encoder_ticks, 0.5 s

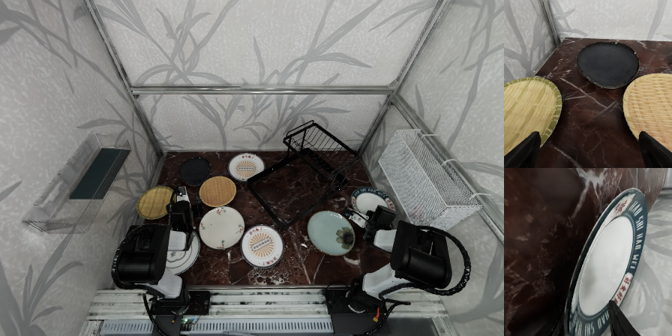R joints -25 90 21 29 4 -87, 312 -467 29, 66 -39 -64, 55 -32 77, 39. L joints 0 90 19 48 -15 -2, 373 345 83, 89 25 -39, 24 -97 -6, 95. Camera -115 58 897, 64 0 -77, -1 -100 0
1763,3076,2292,2373,2099,1062,39,2047,3075,2260,2599,1881,2023,95

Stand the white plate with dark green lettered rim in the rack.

1764,3079,2298,2363,2098,1062,40,2047,3075,2260,2599,1881,2023,95
